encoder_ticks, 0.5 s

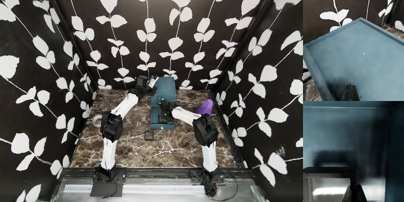R joints 34 120 88 -42 12 33, 399 -77 35, 33 -2 -94, -3 -100 1, 7. L joints -22 122 111 -16 16 10, 554 18 235, 66 -59 -46, -67 -74 0, 0. Camera -113 52 907, 62 -1 -78, 0 -100 1
2436,3417,3048,1573,2181,2428,7,1797,3441,3310,1861,2229,2161,0

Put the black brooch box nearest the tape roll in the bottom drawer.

2436,3417,3047,1573,2181,2428,22,1799,3449,3304,1814,2225,2159,0
